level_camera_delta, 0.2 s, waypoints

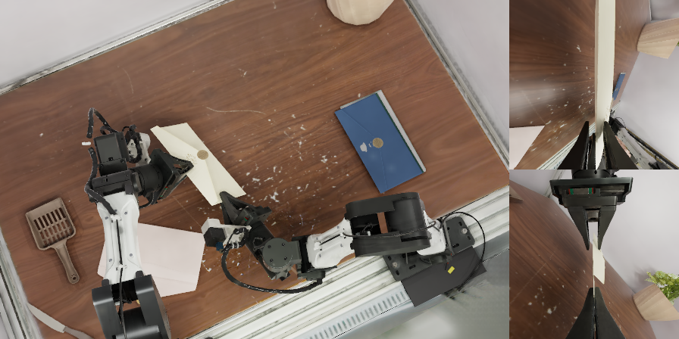R -58 1275 326, -61 11 78, 49 -73 48, 2. L -141 1257 383, 63 67 40, 49 -74 47, 20. Camera 1398, 0 96 29, 100 0 0

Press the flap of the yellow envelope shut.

R500499500500500500498 L499504504500499500480
